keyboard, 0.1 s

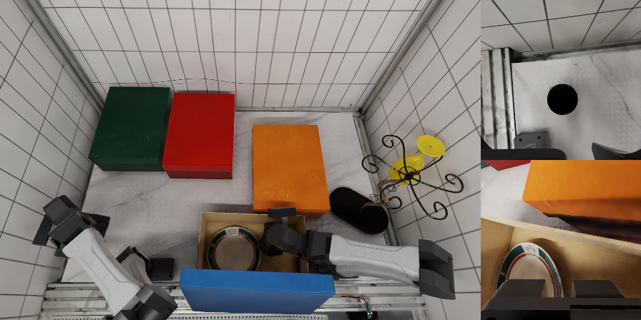R 78 916 150, -54 77 35, 84 49 22, 3. L -413 840 153, -41 91 4, 10 0 99, 74. Camera 959, 1 89 46, 100 -1 0

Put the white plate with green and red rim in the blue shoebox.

R> x3
